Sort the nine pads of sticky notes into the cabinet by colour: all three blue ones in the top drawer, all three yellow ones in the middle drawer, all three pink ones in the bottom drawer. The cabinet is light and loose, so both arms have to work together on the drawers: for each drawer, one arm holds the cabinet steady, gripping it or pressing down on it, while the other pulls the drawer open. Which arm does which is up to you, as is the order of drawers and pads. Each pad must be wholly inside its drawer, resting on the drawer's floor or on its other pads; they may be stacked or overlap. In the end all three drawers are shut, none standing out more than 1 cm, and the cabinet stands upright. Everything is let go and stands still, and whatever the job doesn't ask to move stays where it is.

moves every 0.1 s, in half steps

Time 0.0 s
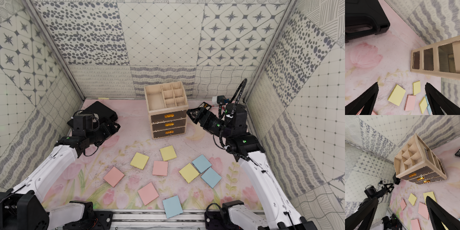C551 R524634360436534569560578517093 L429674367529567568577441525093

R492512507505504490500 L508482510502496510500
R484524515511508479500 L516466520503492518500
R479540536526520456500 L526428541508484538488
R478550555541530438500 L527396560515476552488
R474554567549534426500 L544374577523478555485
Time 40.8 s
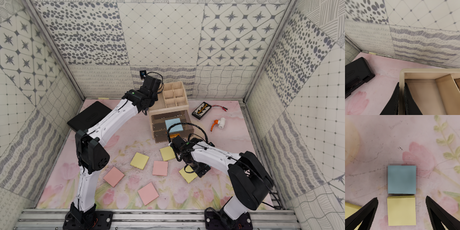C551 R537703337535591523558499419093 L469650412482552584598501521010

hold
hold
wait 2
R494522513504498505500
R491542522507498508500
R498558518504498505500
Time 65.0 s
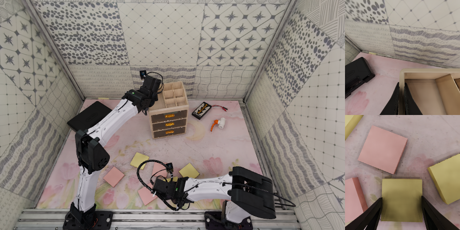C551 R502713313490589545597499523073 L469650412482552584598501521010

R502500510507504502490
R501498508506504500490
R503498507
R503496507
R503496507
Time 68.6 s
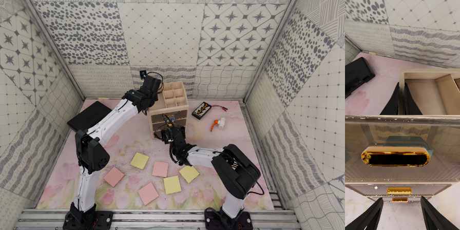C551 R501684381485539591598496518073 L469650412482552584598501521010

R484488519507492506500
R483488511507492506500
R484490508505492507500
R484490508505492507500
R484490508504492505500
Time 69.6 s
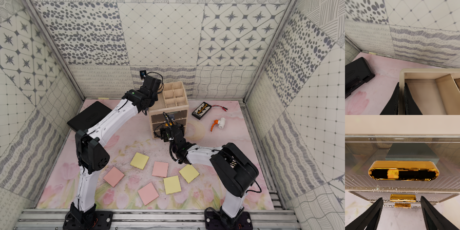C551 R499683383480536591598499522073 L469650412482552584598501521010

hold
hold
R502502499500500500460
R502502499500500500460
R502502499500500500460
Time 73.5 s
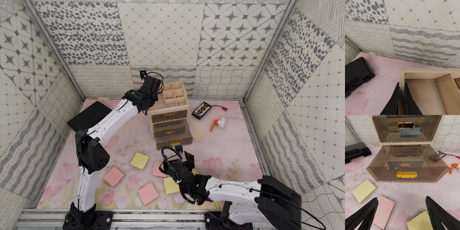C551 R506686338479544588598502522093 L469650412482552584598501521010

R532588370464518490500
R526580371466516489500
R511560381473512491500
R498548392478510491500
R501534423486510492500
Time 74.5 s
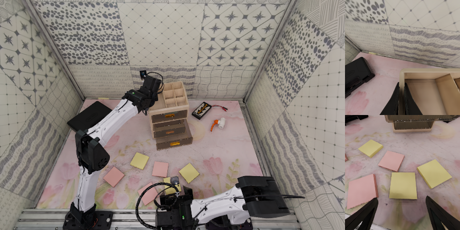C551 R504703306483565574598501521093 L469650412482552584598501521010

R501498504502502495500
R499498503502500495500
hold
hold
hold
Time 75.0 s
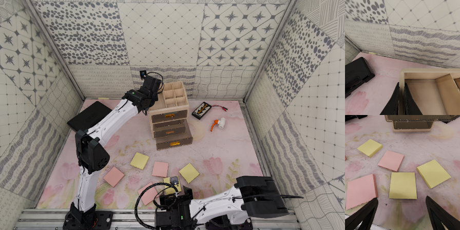C551 R504703306484565574598500521093 L469650412482552584598501521010

hold
hold
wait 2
R486518509501500504500
R474538516501500508500
R484554521500500506500
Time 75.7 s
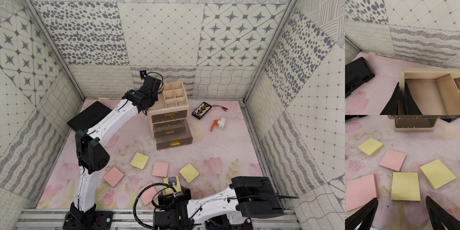C551 R502704306484565574598500521093 L469650412482552584598501521010

R501560525501502502500
R507546519500502500500
R504534511
R502518506
R505512502
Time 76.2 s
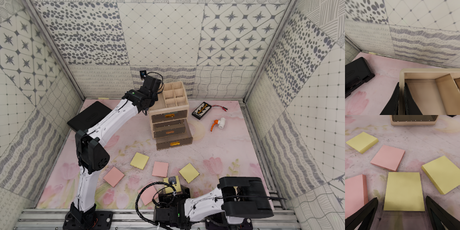C551 R502712309485564575598499520093 L469650412482552584598501521010

R505510502
R507510502
R509510501
R511510502
R509510501
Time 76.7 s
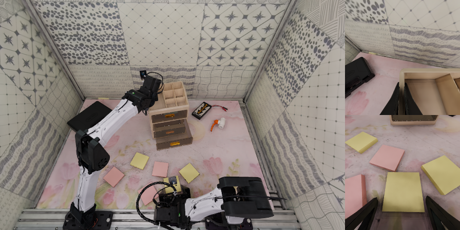C551 R503713310485564575598499520093 L469650412482552584598501521010

R504506500
hold
hold
hold
hold
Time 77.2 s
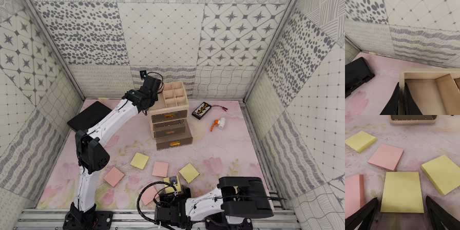C551 R503713310485565575598499520093 L469650412482552584598501521010

hold
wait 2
R502502499
R502504499
R500504500501500497460
R498502501501500497460
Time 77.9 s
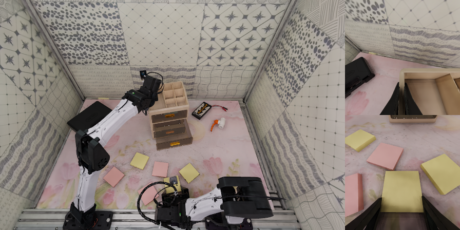C551 R504714310485565575598499520074 L469650412482552584598501521010

R497500499500500500460
R496498500500500500460
R496498500500500500460
R497498499500500500460
R497482499
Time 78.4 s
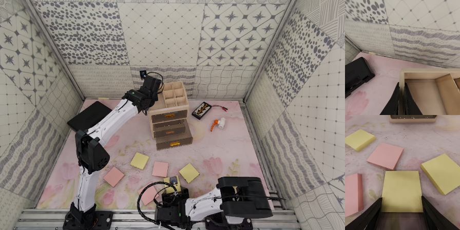C551 R504714310485565575598499520074 L469650412482552584598501521010

R500468500
R505442502499496492490
R508420505500494487490
R508394522500492487490
R516380541499490485490
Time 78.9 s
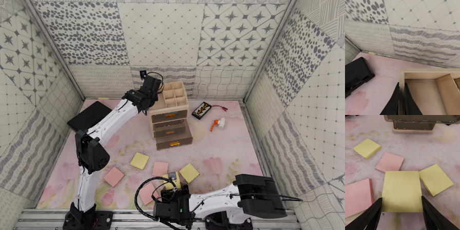C551 R503702312486566574598496522074 L469650412482552584598501521010

R519372555497492486490
R514370559496490489490
R508372561495488491490
R506374562493486492490
R498374569495484498490
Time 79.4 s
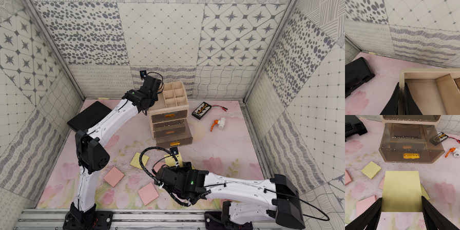C551 R505676326488568572598495521074 L469650412482552584598501521010

R487372573495480504490
R492396593496482506490
R499418610494486507490
R498468625490490502490
R485496630487492500490
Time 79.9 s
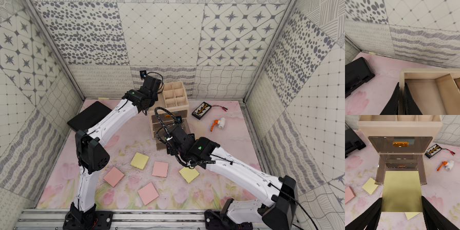C551 R509661350488572568598497520074 L469650412482552584598501521010

R464512620489492504490
R446510612493492509490
R451520574495492510490
R461530543495492510490
R475542520490492508490
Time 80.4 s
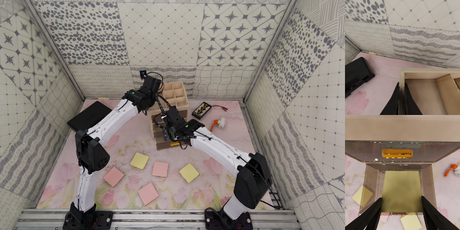C551 R505672366490580559598497521074 L469650412482552584598501521010

R483552517487496505490
R487554516484496502490
R486550514484498502490
R486532514489498504490
R485516516493498505490
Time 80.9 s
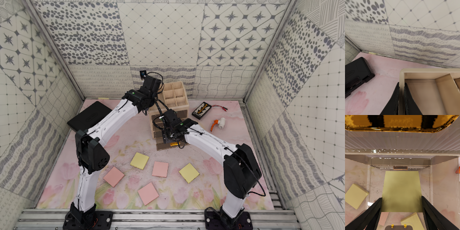C551 R504684367493587549598496521074 L469650412482552584598501521010

R486502514498498505490
R486496509500498506490
R489490506500498506490
R491490505502498506490
R491490505
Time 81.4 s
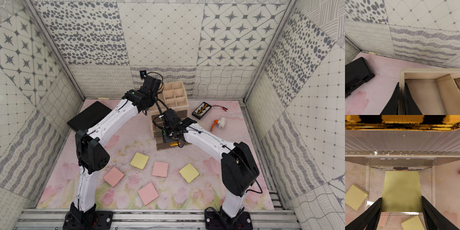C551 R504685368492588547598497521074 L469650412482552584598501521010

R491490505
R491490505
R491490505
R493490505
R494490507
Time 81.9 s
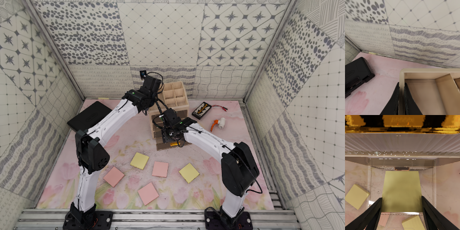C551 R503685368491588547598498522074 L469650412482552584598501521010

R496492506
R498492505
R499496503
hold
hold
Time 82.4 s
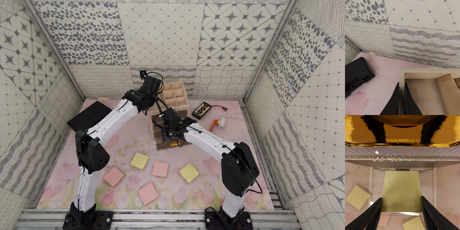C551 R502684369490587548598499522074 L469650412482552584598501521010

hold
hold
R502498499500500500521
R502498499500500500520
R502488495500500500518
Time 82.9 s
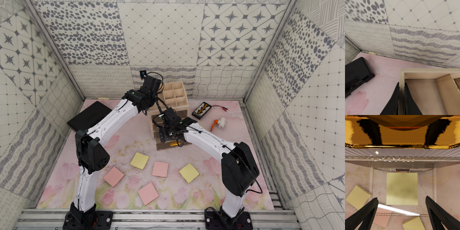C551 R502684369490587548598499522092 L469650412482552584598501521010

R504478488
R509462478497500499500
R513450467497500497500
R517428459497498497500
R517416453499492498500
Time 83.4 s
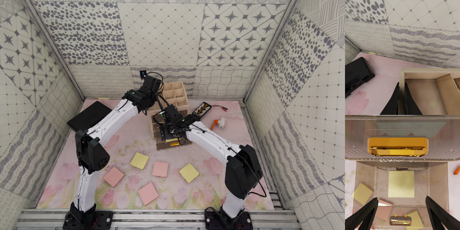C551 R504676367489587549597500522092 L469650412482552584598501521010

R532420437504486500500
R549430420510480505500
R560488394510472503500
R560542377507464502500
R550594383504460499500
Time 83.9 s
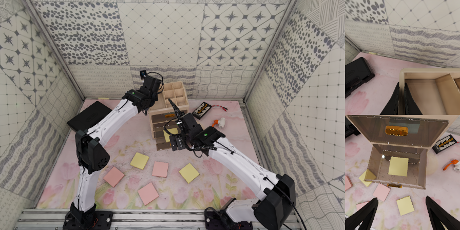C551 R513666352481582554594501533092 L469650412482552584598501521010

R538614396504456499500
R532620409504456500500
R532622415505458502500
R530612427503464503500
R529604436501470504500
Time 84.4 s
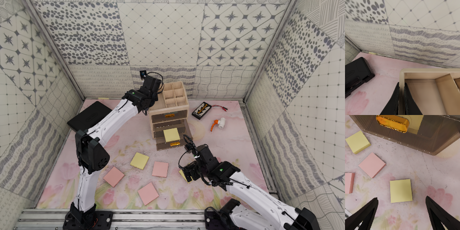C551 R525692330471583548584498554092 L469650412482552584598501521010

R520576456501478502500
R511556468501484502500
R500530483501490502500
R498518490499494503500
R497512493
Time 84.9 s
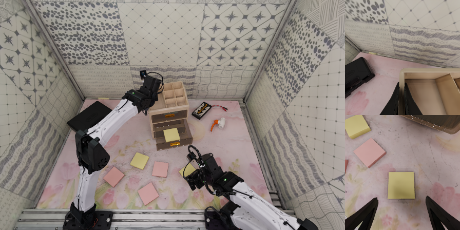C551 R528701325467582547579498561092 L469650412482552584598501521010

R499514492
R500514489
R500516489
R503514490
R502510493
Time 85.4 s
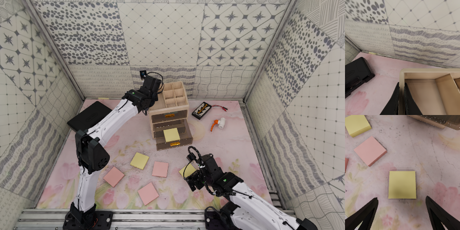C551 R528702324466582545579499561092 L469650412482552584598501521010

R501504497
hold
hold
hold
R490512514506500504500
R479526529512498508500
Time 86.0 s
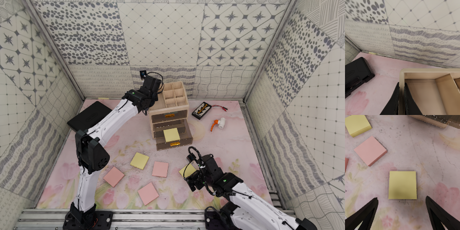C551 R528703325465581546579499562092 L469650412482552584598501521010

R481546524506498504500
R487554518502500499500
R492538512502500499500
R493524509503500501500
R492502514505500502500
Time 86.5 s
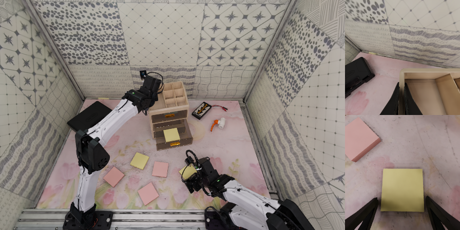C551 R527714325466584543578499562092 L469650412482552584598501521010

R493498511
R496498506
R497498503
hold
hold
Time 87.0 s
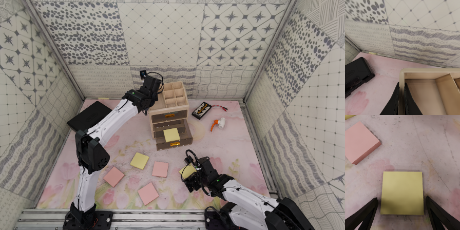C551 R526714326466583544578499562092 L469650412482552584598501521010

hold
R500500500500500500460
R501498502500502500460
R501498502500502500460
R500498500500500500460
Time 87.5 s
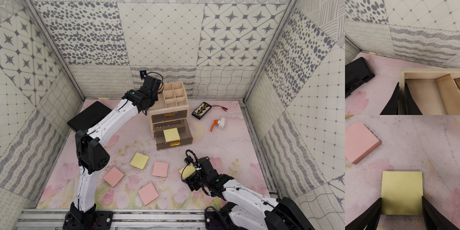C551 R526714326466583544578499562074 L469650412482552584598501521010

R501498502500502500460
R501498502500502500460
R504474499499504498490
R509450496497506497490
R513414500496522495490
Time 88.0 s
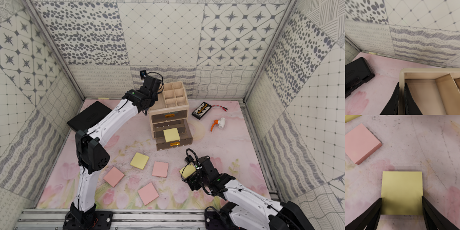C551 R527710326466583545579499561074 L469650412482552584598501521010

R515394505495538493490
R505382509495544493490
R502378510497548493490
R496372518500544496490
R493366526506542498490
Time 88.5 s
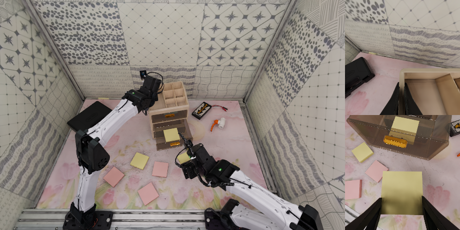C551 R522685330474581552589499546074 L469650412482552584598501521010

R490364548511538502490
R484364566515534507490
R473402592514528503490
R462438608511524502490
R451478619506520498490
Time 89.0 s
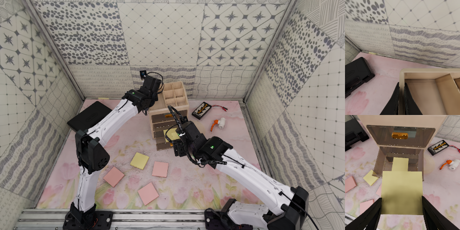C551 R513662347481577561596500530074 L469650412482552584598501521010

R443492626506516500490
R438498619506512504490
R441502610507510506490
R461526572501506504490
R477546541494504502490
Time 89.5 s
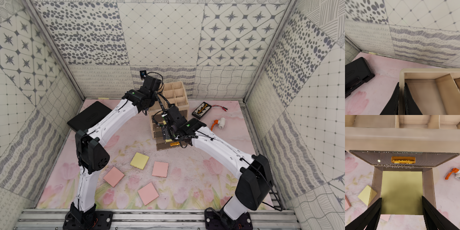C551 R503667366486578561597498524074 L469650412482552584598501521010

R493560515487502500490
R498570507482502498490
R500572506480502497490
R500568504480502497490
R500556506482502498490
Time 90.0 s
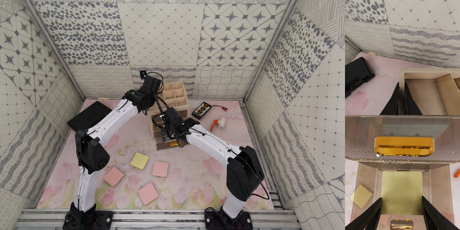C551 R502680368489585552597499523074 L469650412482552584598501521010

R498542507486502497490
R500526506491502499490
R500512504
R500498504
R500494504
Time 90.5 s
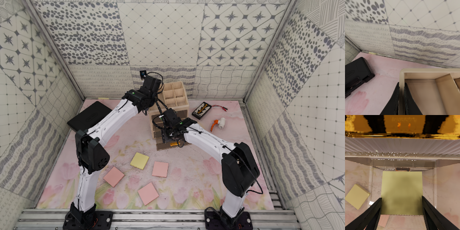C551 R503685369490587548597499523074 L469650412482552584598501521010

R500496504
R500496504
R500496504
R499496503
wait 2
R501504497
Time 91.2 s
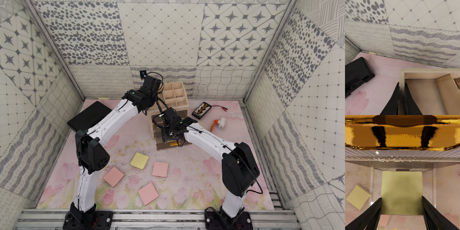C551 R502684369490587548597499523074 L469650412482552584598501521010

R500504500
hold
hold
hold
hold
hold
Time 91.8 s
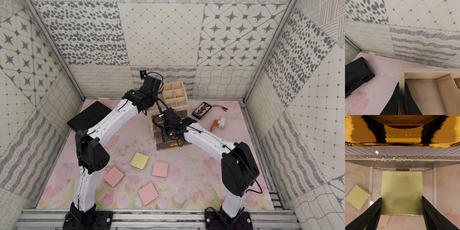C551 R502684369490587548597499522074 L469650412482552584598501521010

R500498500500500500520
R500498500500500500520
R502486493500500500518
R502476489
R508460476499500498500
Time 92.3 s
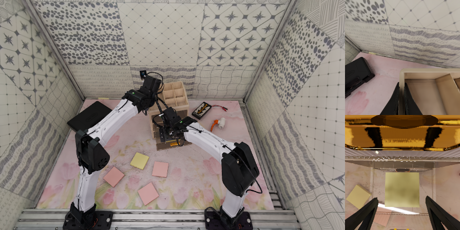C551 R502683369490587547597499522092 L469650412482552584598501521010

R513446467497500497500
R512422453501496497500
R504400443506490500500
R482392423513478501500
R468394414518470504500
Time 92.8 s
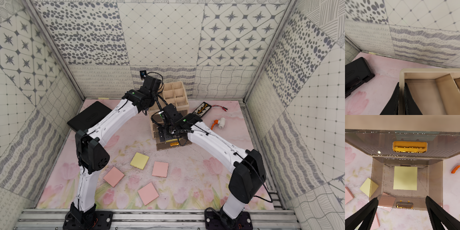C551 R501669361485586549596501528092 L469650412482552584598501521010

R446416407521460505500
R433432408522456507500
R409470406517448506500
R391504404512444504500
R378548414506440500500
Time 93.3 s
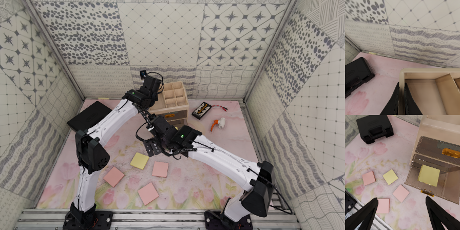C551 R486659344467580550585502553092 L469650412482552584598501521010

R370574421501438497500
R374610438496438491500
R380630449494436485500
R404634478492440484500
R425630500492444484500
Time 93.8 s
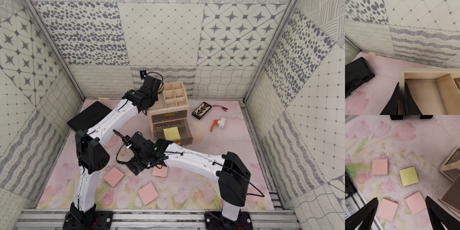C551 R462683333459586530558499582092 L469650412482552584598501521010

R451602523493454488500
R465572539495462493500
R479542546499472498500
R486530542499474498500
R492526529499478498500
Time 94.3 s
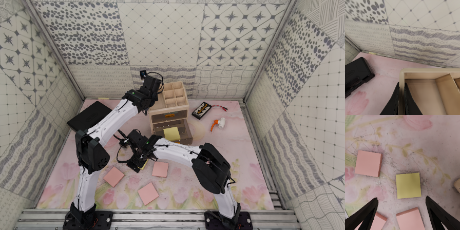C551 R458698341461590520543499590092 L469650412482552584598501521010

R496528523497480497500
R503528518496484495500
R503524520496488495500
R504518509497490497500
R503512497497492497500
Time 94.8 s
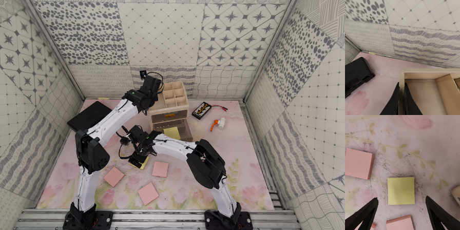C551 R458702347462591518539498592092 L469650412482552584598501521010

R501508491497492497500
R500508489497494497500
R501508491497494497500
R503508490497494499500
R504508492
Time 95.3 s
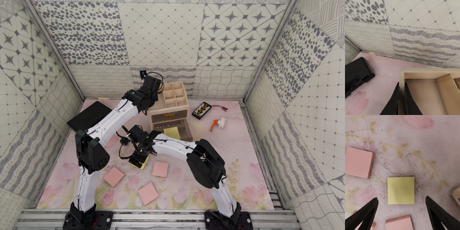C551 R458702347462591517537499593092 L469650412482552584598501521010

R502506493
R502506495
R503508497
R505508496
R503506497
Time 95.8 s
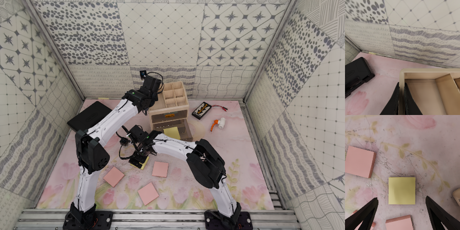C551 R458702346462591516536499593092 L469650412482552584598501521010

R504506499
hold
hold
hold
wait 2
R493518505501502504500
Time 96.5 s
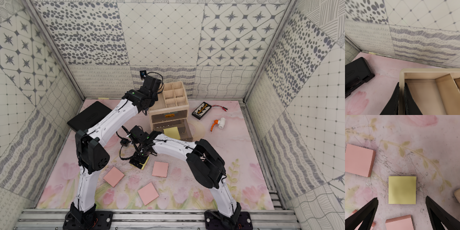C551 R458703346462591515536499593092 L469650412482552584598501521010

R488540507502502506500
R493558503501500502500
R498566501
R500548500500502500500
R496528501
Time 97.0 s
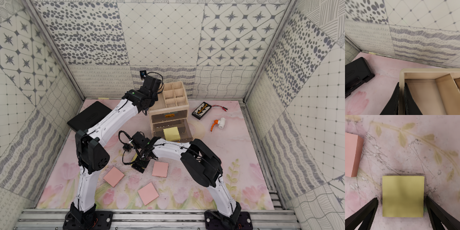C551 R459714345464592514536500593092 L469650412482552584598501521010

R491508505
R492500507
R495500504
R497500503
hold
